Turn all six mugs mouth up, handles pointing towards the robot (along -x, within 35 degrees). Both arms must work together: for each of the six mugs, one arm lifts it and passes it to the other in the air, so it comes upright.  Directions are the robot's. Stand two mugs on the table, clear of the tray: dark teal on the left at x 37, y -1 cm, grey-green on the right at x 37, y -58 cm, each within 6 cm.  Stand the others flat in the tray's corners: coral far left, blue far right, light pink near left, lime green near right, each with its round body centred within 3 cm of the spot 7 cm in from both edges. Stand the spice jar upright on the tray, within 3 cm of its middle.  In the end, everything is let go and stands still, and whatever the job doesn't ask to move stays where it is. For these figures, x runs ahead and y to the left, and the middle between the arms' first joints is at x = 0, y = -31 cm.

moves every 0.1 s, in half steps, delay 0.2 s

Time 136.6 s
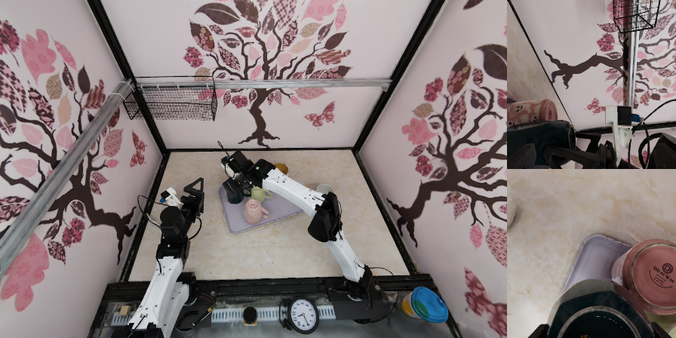C550 R477680379460582541573502568076 L450660363525503597517401498093

R444458531450530572490
R454456541446530576490
R451436544447528582490
R447420545448524586490
R444414543448518588490
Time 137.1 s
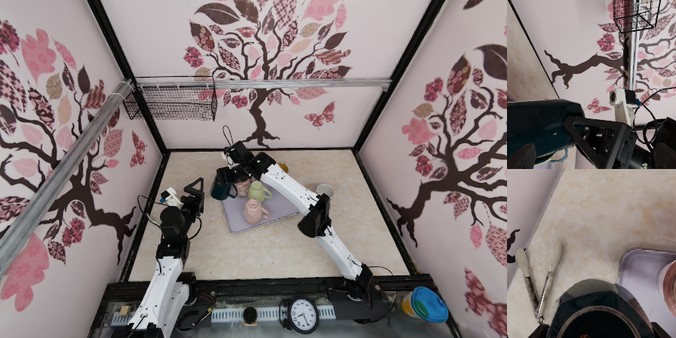C550 R467673383439573529576546546076 L450660363525503597517401498093

R449412536446512588490
R456412533444506585490
R469414525441498581490
R480400521441492581490
R494404513444486575490
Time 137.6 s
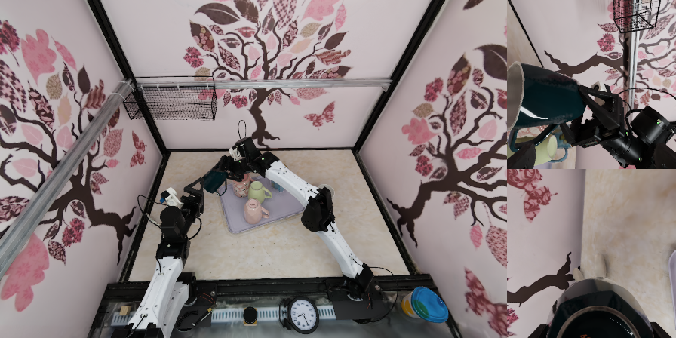C550 R462672390417554516555583507076 L450660363525503597517401498093

R505418505445482567490
R511430494454480555490
R512430488466480545490
R504424480483482538490
R498424477495486530490
